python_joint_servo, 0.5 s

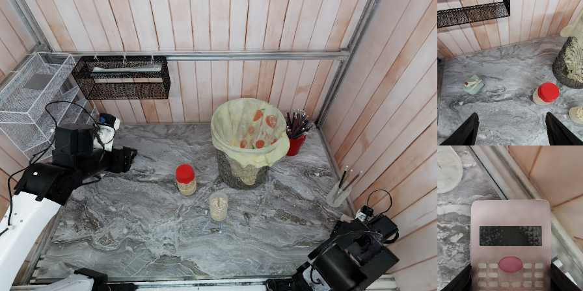R joints -60 79 25 -9 -11 -23, 165 -521 15, 40 -28 -87, -57 -82 0, 79. L joints -16 66 77 -47 -1 0, 326 218 334, 78 -21 -59, -26 -97 -1, 75. Camera -121 -57 885, 64 -1 -77, -3 -100 -1
right.servo_j([-1.053, 1.384, 0.436, -0.155, -0.192, -0.400])
right.gripper.move(0.079)
left.servo_j([-0.273, 1.150, 1.336, -0.822, -0.020, -0.001])
left.gripper.move(0.075)

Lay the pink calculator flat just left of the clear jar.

right.servo_j([-0.874, 1.063, 0.391, -0.465, -0.208, -0.427])
right.gripper.move(0.069)
